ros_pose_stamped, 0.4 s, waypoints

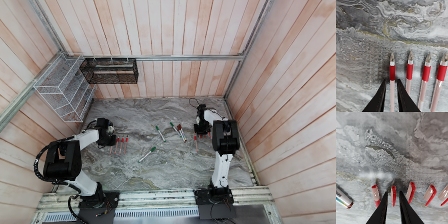R 375 -292 17, -2 0 -100, 0 -100 0, 24. L 328 308 17, 25 1 -97, 0 -100 -1, 23. Camera -122 -56 889, 63 -2 -78, -3 -100 0
right_pose: {position: {x: 0.3745, y: -0.2915, z: 0.0167}, orientation: {x: -1.000, y: -0.002, z: 0.009, w: 0.001}}
right_gripper: {position: 0.0241}
left_pose: {position: {x: 0.3282, y: 0.3084, z: 0.0166}, orientation: {x: -0.992, y: 0.003, z: -0.127, w: 0.003}}
left_gripper: {position: 0.0235}

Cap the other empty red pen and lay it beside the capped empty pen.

right_pose: {position: {x: 0.3760, y: -0.2914, z: 0.0136}, orientation: {x: -1.000, y: -0.002, z: 0.007, w: 0.001}}
right_gripper: {position: 0.0243}
left_pose: {position: {x: 0.3260, y: 0.3083, z: 0.0139}, orientation: {x: -0.992, y: 0.002, z: -0.122, w: 0.003}}
